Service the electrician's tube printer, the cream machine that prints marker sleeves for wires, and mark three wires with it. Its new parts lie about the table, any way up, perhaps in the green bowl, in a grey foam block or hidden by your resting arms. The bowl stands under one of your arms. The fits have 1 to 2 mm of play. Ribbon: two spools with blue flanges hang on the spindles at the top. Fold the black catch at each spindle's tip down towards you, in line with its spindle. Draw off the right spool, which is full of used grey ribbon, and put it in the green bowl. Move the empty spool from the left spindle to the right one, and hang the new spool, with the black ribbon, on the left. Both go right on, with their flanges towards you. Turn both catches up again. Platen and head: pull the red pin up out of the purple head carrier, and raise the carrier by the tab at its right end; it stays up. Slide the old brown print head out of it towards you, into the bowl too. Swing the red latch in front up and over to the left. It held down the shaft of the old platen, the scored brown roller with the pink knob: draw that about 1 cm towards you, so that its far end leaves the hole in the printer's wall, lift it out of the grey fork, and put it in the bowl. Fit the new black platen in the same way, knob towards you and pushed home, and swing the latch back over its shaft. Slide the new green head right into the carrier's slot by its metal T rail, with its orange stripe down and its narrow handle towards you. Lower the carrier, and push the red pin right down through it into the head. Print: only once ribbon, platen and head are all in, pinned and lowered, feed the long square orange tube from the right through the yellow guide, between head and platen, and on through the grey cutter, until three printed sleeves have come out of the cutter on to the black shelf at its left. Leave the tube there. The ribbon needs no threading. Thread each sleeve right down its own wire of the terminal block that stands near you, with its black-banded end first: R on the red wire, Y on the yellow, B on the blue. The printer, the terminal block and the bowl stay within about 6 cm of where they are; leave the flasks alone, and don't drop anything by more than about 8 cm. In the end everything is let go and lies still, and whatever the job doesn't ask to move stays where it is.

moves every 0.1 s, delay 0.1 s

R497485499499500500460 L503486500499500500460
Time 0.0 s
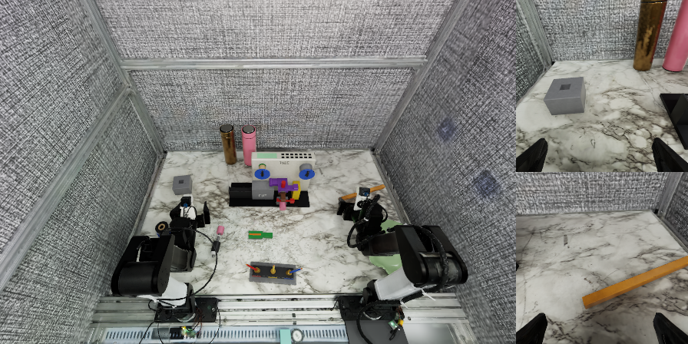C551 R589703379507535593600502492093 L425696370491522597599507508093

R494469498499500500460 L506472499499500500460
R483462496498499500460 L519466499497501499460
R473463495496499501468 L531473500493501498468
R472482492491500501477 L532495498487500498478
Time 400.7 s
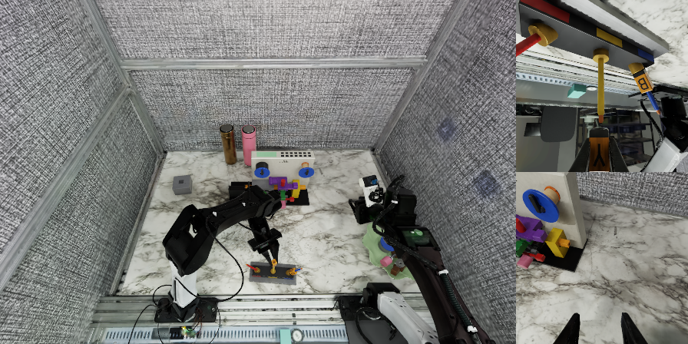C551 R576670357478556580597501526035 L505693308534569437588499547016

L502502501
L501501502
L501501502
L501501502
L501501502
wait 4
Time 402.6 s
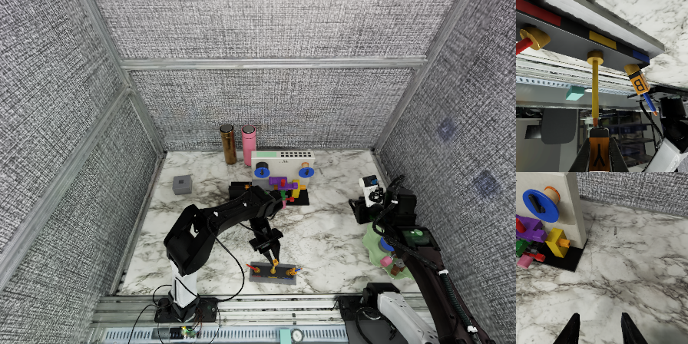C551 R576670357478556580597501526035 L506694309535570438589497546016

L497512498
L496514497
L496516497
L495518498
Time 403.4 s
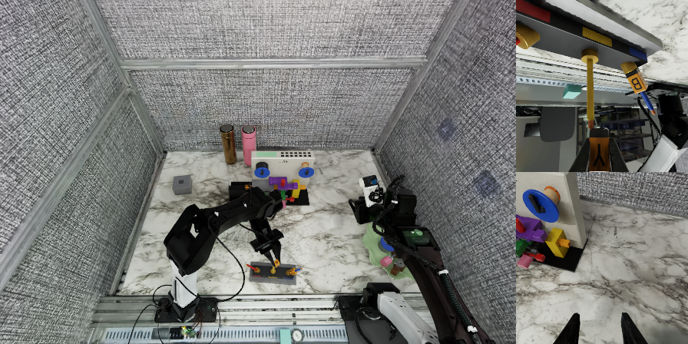C551 R576670357478556580597501526035 L507694308537568437588495547015

L494517500501501504490
L494517500501501504490
L494517500501501504490
L494517500501501504490
L494517500501501504490
L493517500501501504490
L493517500501501504490
L494517500501501504490
L494517500501501504490
L492510499500501504490
L491502497500501505490
L491496497500501505490
L491489497500501505490
L493483498500501504490
L496478499500500502490
L496483498
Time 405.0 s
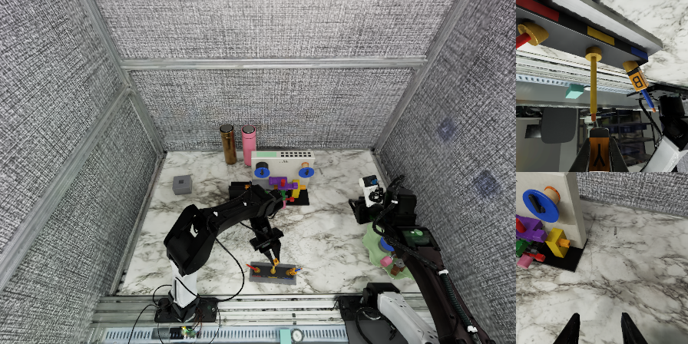C551 R576670357478556580597501526035 L506692309535570437589497546015

L495489496
L494493495
L494494496
L495494496
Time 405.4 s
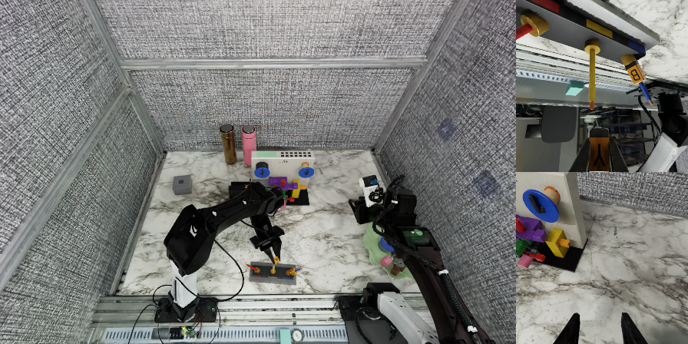C551 R576670357478556580597501526035 L506690309534570437589497546015

L495494496
L496494497
L497494498
L498499499
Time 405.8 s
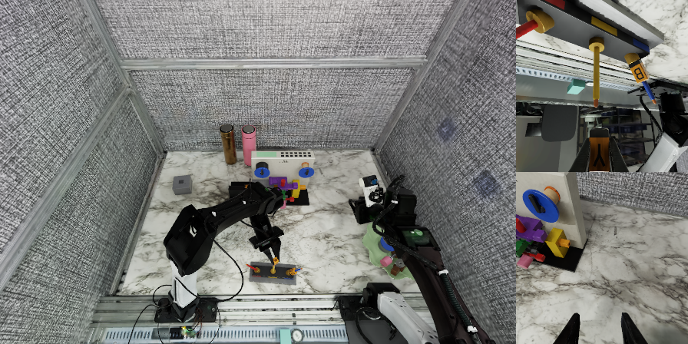C551 R576670357478556580597501526035 L506689308534570437589499546015

L500504500501500499490
L501507501
L500511501
L500512501
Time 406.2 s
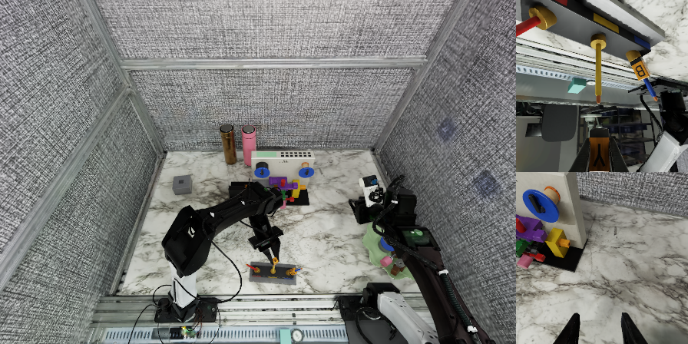C551 R576670357478556580597501526035 L505689308534570437589498546015

L500512501
L501509502
L502507502
L502506502
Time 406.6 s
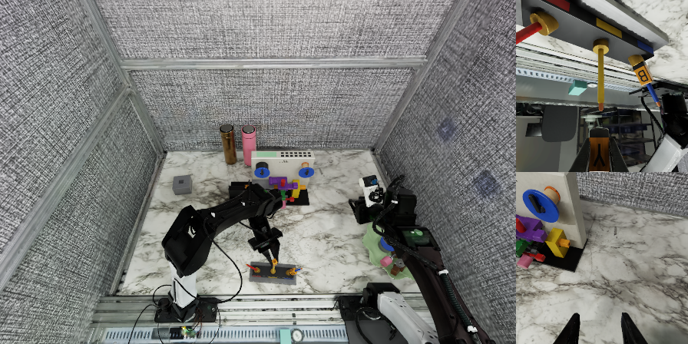C551 R576670357478556580597501526035 L505691308534570437589499546015

L501506502
L501505501
L501504501
L501503501
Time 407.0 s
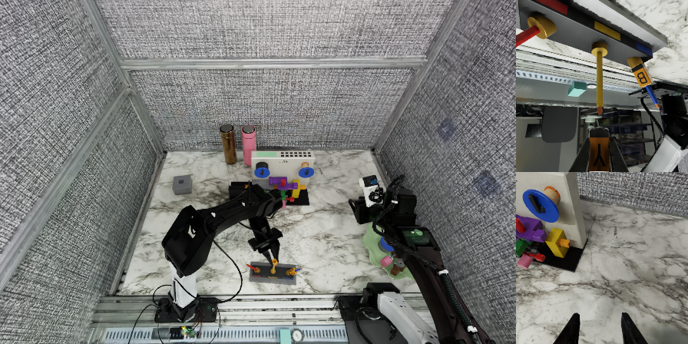C551 R576670357478556580597501526035 L505691308534570437589498546015

hold
hold
hold
hold
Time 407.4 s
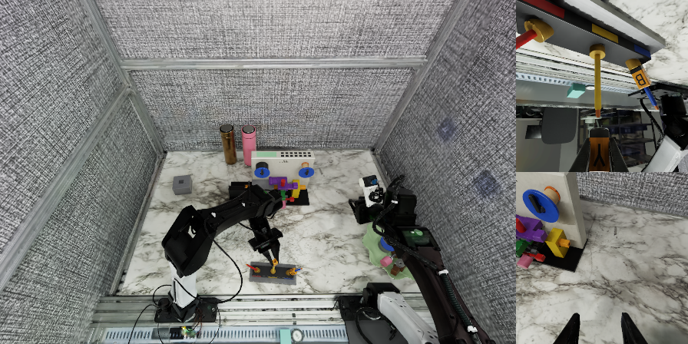C551 R576670357478556580597501526035 L505692308535570438589497546015

L499501501499500501490
L499503501498500500490
L499505502
L499507501497500501490
L499506501497500501490
L499506501497500501490
L499506501497500501490
L499506501497500501490
L499506500497500501490
L499505500497499501490
L499504500
